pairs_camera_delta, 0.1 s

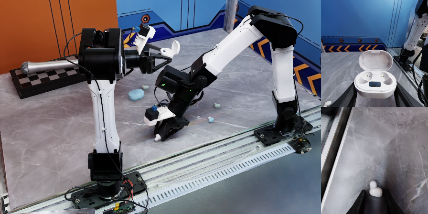R 1 88 1144, -48 81 33, -59 -58 55, 32. L 14 -169 1173, 96 -12 24, 27 55 -79, 57. Camera 790, 0 -79 -61

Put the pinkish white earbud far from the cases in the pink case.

R: position x=-2 y=-1 z=+0 rotation rx=+0.0 ry=-0.3 rz=+0.6 grip=-1 | L: position x=+1 y=-1 z=-2 rotation rx=+0.4 ry=+0.2 rz=+0.1 grip=-11
